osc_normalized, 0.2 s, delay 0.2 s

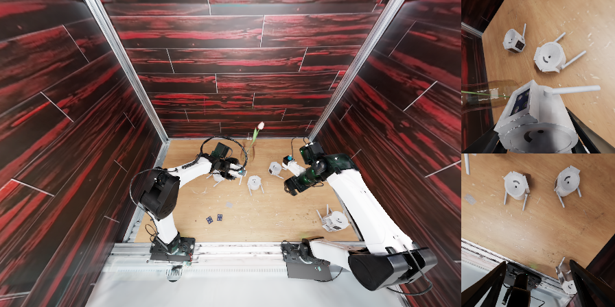R 237 -242 221, 19 10 -98, 53 -85 2, 93. L 365 16 115, 24 -63 -74, -82 28 -50, 72. Camera -58 26 795, 63 4 -78, 5 -100 -1

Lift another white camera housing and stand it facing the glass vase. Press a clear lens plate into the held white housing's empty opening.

[-0.058, -0.145, -0.009, -0.025, 0.009, 0.045, -1.00, 0.007, -0.002, -0.025, 0.132, 0.053, 0.023, 0.34]
